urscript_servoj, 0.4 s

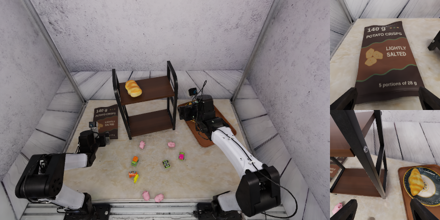R joints 17 80 67 -15 -6 4, 420 -167 282, 82 34 -46, 33 -94 -11, 76. L joints 2 89 25 34 -5 -1, 388 333 86, 87 11 -48, 11 -99 -4, 87. Camera -130 -59 886, 66 0 -75, -1 -100 -1
servoj([0.2938, 1.3932, 1.1620, -0.2550, -0.1125, 0.0619]) # right
rq_move(33) # right
servoj([0.0343, 1.5518, 0.4427, 0.5955, -0.0863, -0.0107]) # left
rq_move(0) # left

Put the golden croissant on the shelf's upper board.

servoj([0.1789, 1.5111, 1.1086, -0.1927, -0.1895, -0.0235]) # right
rq_move(32) # right
